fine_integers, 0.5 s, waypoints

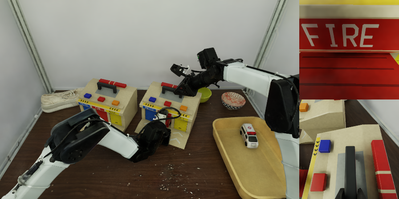R 499 -115 173, 31 69 -65, 91 -42 -1, 14. L 421 -59 27, 86 -39 -33, -41 -91 0, 0. Camera -177 16 669, 78 -1 -63, -1 -100 0
49854,-11486,17314,-21102,-13486,-9635,1399,42086,-5943,2654,23294,-4991,16429,0

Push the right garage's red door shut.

49787,-11483,16719,-21116,-13463,-9531,0,40061,-4535,3166,23482,-5040,16353,0
